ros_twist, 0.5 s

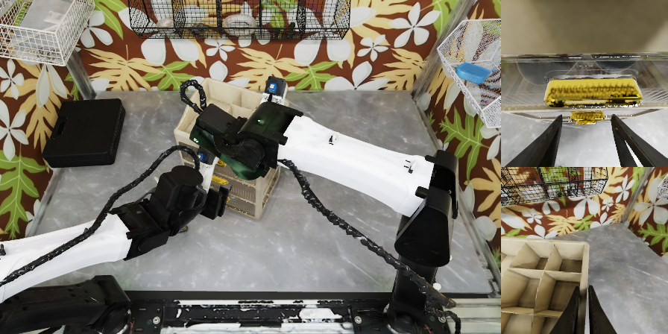R 309 -34 275, 82 -29 -49, -34 -94 -1, 11. L 267 96 141, 79 -38 -49, -44 -90 -1, 68. Camera -149 17 761, 60 0 -80, 0 -100 0

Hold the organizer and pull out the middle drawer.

right_twist: {linear: {x: 0.002, y: -0.003, z: 0.000}, angular: {x: 0.01, y: 0.01, z: -0.02}}
right_gripper: {position: 0.000}
left_twist: {linear: {x: 0.000, y: -0.002, z: 0.000}, angular: {x: 0.02, y: 0.02, z: -0.01}}
left_gripper: {position: 0.068}
